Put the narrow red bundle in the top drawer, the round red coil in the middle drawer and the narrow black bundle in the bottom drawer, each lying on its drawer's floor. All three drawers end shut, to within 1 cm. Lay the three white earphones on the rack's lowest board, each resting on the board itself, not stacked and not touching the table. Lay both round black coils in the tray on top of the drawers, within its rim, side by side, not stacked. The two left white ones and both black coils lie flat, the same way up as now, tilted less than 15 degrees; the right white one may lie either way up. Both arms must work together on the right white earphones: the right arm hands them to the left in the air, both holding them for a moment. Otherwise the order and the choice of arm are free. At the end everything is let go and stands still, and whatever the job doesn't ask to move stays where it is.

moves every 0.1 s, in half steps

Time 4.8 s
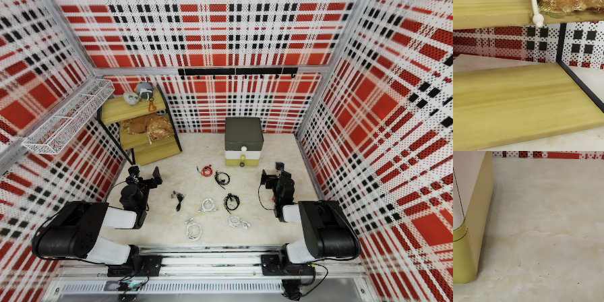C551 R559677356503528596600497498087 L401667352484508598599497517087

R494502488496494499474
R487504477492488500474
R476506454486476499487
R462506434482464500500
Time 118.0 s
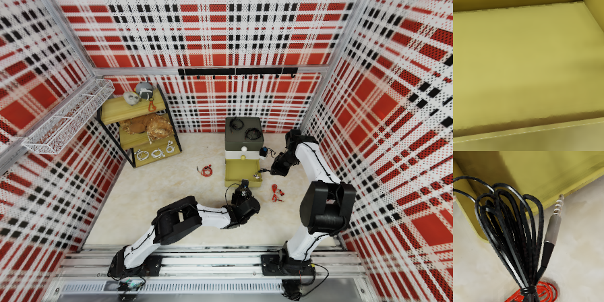C551 R554668348473595513551502586016 L521694341514534593599501485029

R430500558 L498498483
R440502546 L496498489
R439504535 L497498497
R433504526 L496498501
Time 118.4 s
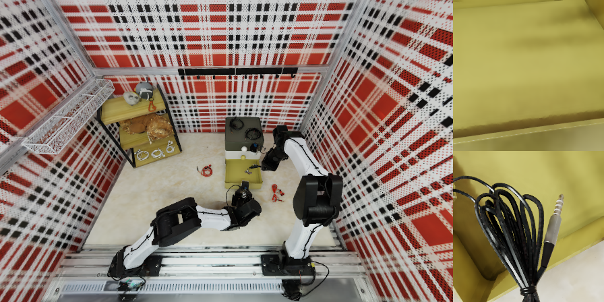C551 R544669354473595513550503586016 L521694339514536592599501485029

R426502527 L497498503
R428502521 L497498503
R440502513 L497498503
R463518510 L497498503
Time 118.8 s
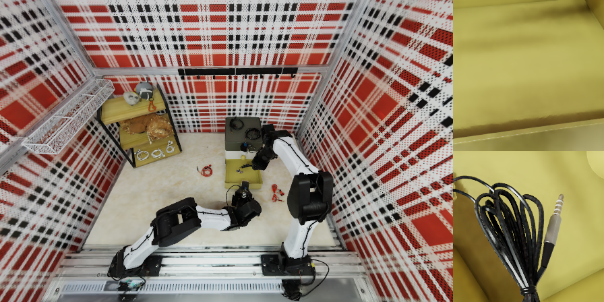C551 R533669355473596513550503586016 L521694339514536592599501485029

R479534510
R492556508
R495568505
R494550509
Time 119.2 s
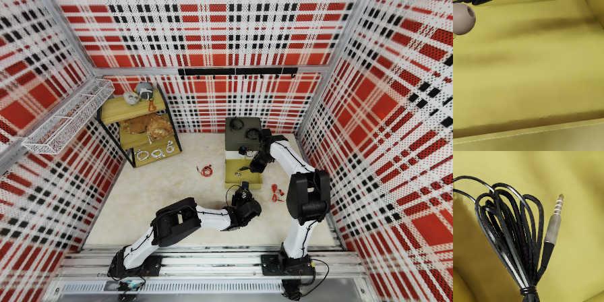C551 R532676355474596512551503586016 L521694339514536592599501485029

R493544513
R493538513507498497490
R494542507
R493540505
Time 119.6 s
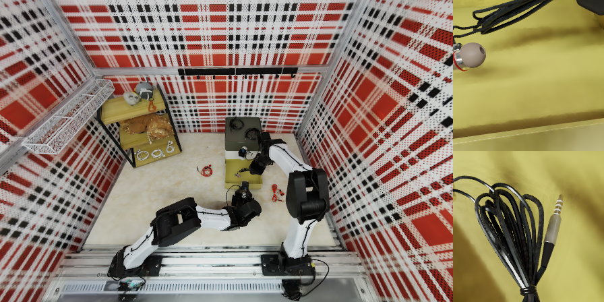C551 R532681356474596514552502586016 L521694339514536592599501485029

R493530505
R491524504
R491524504
R492528500
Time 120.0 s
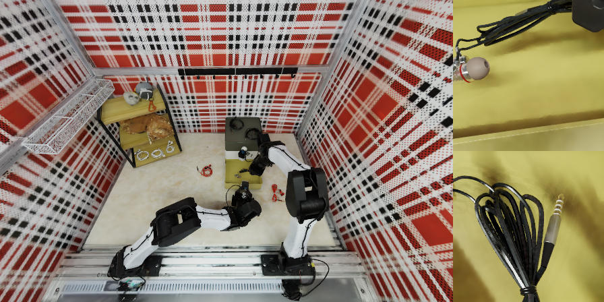C551 R532684357474595515552501586016 L521694339514536592599501485029

R492532498
R492532498
R492524500
R492516500
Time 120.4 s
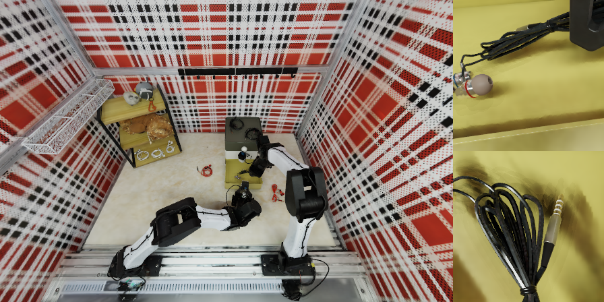C551 R533687357474596514552501586016 L521694339514536592599501485029

R492512500
R492512498
R493512496
R493512496
